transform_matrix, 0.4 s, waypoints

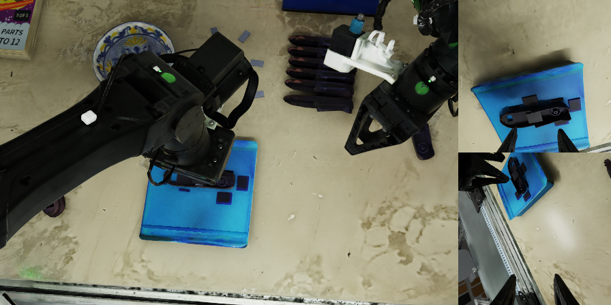R 255 -129 138, -34 56 -76, 59 -50 -63, 39. L 241 76 76, 0 -8 -100, -35 -93 8, 40. Camera 3 2 860, 31 4 -95, 1 -100 -4
right matrix: 0.732 0.592 -0.337 0.255 0.662 -0.501 0.557 -0.129 0.161 -0.631 -0.759 0.138; gripper: 0.039
left matrix: 0.938 -0.347 0.005 0.241 -0.346 -0.935 -0.082 0.076 0.033 0.075 -0.997 0.076; gripper: 0.040

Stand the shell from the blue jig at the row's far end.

right matrix: 0.731 0.594 -0.337 0.254 0.663 -0.500 0.558 -0.129 0.163 -0.631 -0.759 0.138; gripper: 0.038
left matrix: 0.743 -0.670 0.008 0.236 -0.668 -0.741 -0.074 0.076 0.056 0.050 -0.997 0.081
